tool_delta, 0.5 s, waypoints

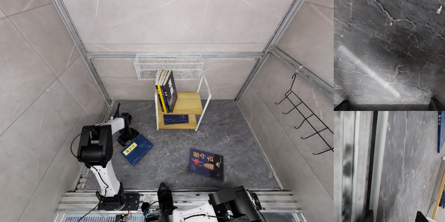R -20 775 108, -22 58 78, -13 -81 57, 43. L -251 788 388, 0 100 0, 66 0 75, 85. Camera 801, 0 76 65, 100 0 0

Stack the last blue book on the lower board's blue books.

R500500499500500500501 L460500494499500495501
